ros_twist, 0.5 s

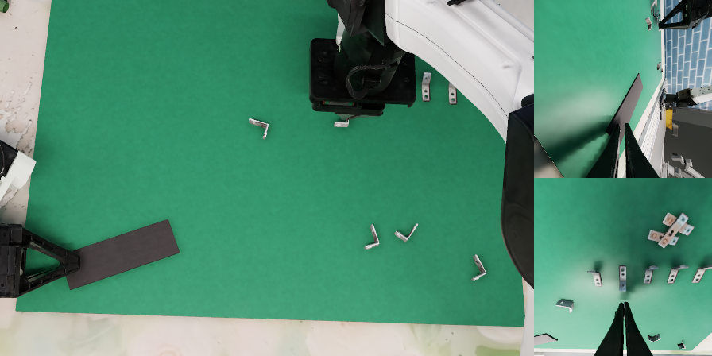R 359 -163 34, -2 0 -100, -6 -100 0, 1. L 198 133 19, 9 -85 -52, -19 -53 83, 6. Camera 1 -3 854, 32 -8 -94, -4 -100 7

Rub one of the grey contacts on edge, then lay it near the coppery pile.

right_twist: {linear: {x: 0.000, y: 0.000, z: -0.010}, angular: {x: 0.00, y: 0.00, z: 0.00}}
right_gripper: {position: 0.000}
left_twist: {linear: {x: 0.000, y: 0.000, z: 0.000}, angular: {x: 0.00, y: 0.00, z: 0.00}}
left_gripper: {position: 0.007}
